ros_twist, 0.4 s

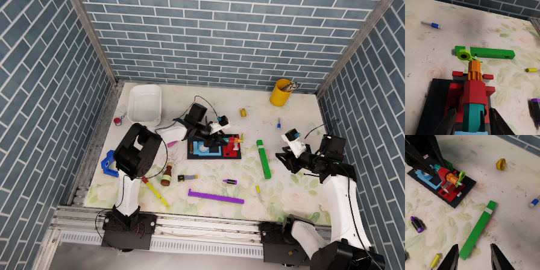R 268 -262 184, 56 49 -67, 66 -75 0, 37. L 357 -46 96, 0 -87 -50, -98 -10 17, 40. Camera -107 35 911, 51 2 -86, 7 -100 2

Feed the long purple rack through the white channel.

right_twist: {linear: {x: 0.000, y: 0.000, z: 0.000}, angular: {x: 0.00, y: 0.00, z: 0.00}}
right_gripper: {position: 0.037}
left_twist: {linear: {x: -0.019, y: 0.058, z: 0.017}, angular: {x: 0.05, y: 0.05, z: -0.04}}
left_gripper: {position: 0.040}
